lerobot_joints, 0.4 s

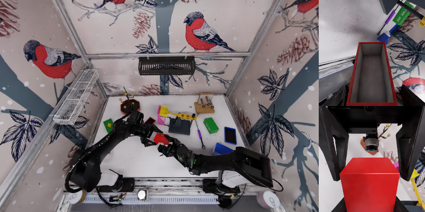R joints 68 83 26 43 27 -37, 217 26 161, 74 63 -22, 59 -47 66, 52. L joints -23 79 56 -41 54 -70, 219 61 189, -8 -84 -54, 58 -48 66, 76. Camera -121 34 899, 64 2 -77, 1 -100 -2
{"right_j1.pos": 67.7, "right_j2.pos": 83.0, "right_j3.pos": 25.8, "right_j4.pos": 42.7, "right_j5.pos": 27.4, "right_j6.pos": -36.7, "right_grip.pos": 57, "left_j1.pos": -23.5, "left_j2.pos": 79.5, "left_j3.pos": 56.5, "left_j4.pos": -41.3, "left_j5.pos": 54.3, "left_j6.pos": -70.0, "left_grip.pos": 85}

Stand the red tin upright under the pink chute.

{"right_j1.pos": 67.7, "right_j2.pos": 83.0, "right_j3.pos": 25.8, "right_j4.pos": 42.7, "right_j5.pos": 27.4, "right_j6.pos": -36.7, "right_grip.pos": 46, "left_j1.pos": -23.5, "left_j2.pos": 79.2, "left_j3.pos": 56.1, "left_j4.pos": -40.5, "left_j5.pos": 52.7, "left_j6.pos": -70.2, "left_grip.pos": 85}
